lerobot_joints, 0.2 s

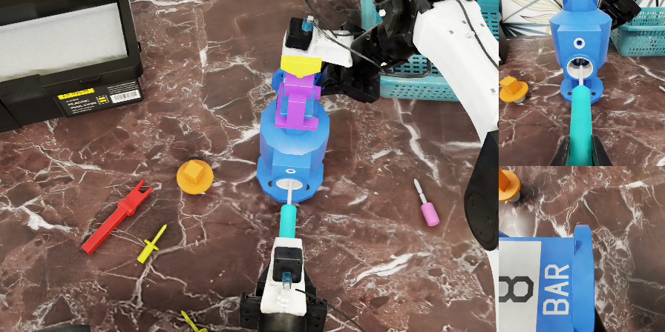R joints 13 135 122 -64 -32 -66, 470 -97 97, 4 56 -83, 99 -11 -3, 9. L joints -80 108 51 7 -67 -47, 218 -38 96, 95 -9 -31, -9 -100 0, 20. Camera 7 -2 857, 41 1 -91, 0 -100 -1
{"right_j1.pos": 13.4, "right_j2.pos": 135.2, "right_j3.pos": 121.9, "right_j4.pos": -64.2, "right_j5.pos": -31.6, "right_j6.pos": -66.0, "right_grip.pos": 10, "left_j1.pos": -80.2, "left_j2.pos": 108.2, "left_j3.pos": 51.0, "left_j4.pos": 7.0, "left_j5.pos": -67.3, "left_j6.pos": -47.5, "left_grip.pos": 21}

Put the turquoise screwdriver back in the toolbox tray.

{"right_j1.pos": 13.4, "right_j2.pos": 135.2, "right_j3.pos": 121.9, "right_j4.pos": -64.2, "right_j5.pos": -31.6, "right_j6.pos": -66.0, "right_grip.pos": 0, "left_j1.pos": -79.9, "left_j2.pos": 108.5, "left_j3.pos": 51.5, "left_j4.pos": 7.6, "left_j5.pos": -66.9, "left_j6.pos": -47.1, "left_grip.pos": 0}
